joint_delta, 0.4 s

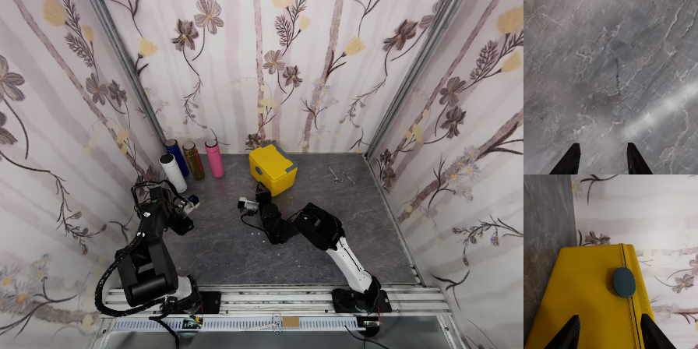R joints 49 139 69 74 38 -92, 446 60 96, 98 21 5, -5 -1 100, 55. L joints 23 82 52 -49 18 54, 270 362 78, 28 -20 -94, -58 -82 0, 41. Camera -131 62 897, 63 -1 -77, -1 -100 1

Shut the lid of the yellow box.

R500481492509490499501
